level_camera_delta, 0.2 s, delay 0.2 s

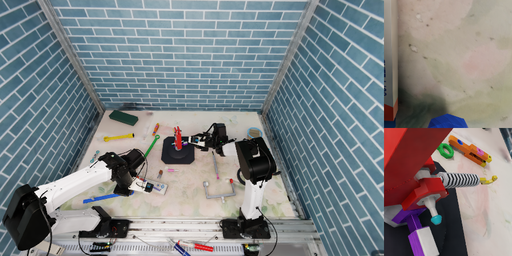R 13 768 570, -82 40 40, 11 -58 81, 37. L -273 779 295, -5 100 1, -16 0 -99, 17. Camera 861, 1 76 65, 100 -1 0

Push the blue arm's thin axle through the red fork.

R501476506480507509501 L520482518510500487485
